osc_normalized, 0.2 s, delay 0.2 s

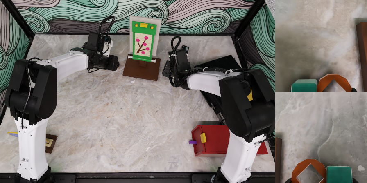R 490 -183 33, 68 -3 -73, -24 -95 -19, 59. L 527 111 24, 49 -30 -82, -24 -95 20, 59. Camera 11 -5 708, 47 -1 -88, 0 -100 1

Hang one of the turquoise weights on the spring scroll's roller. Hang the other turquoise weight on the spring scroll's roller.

[-0.014, 0.042, 0.050, 0.205, -0.042, 0.013, 0.61, -0.015, -0.029, 0.043, -0.204, 0.046, 0.014, 0.61]
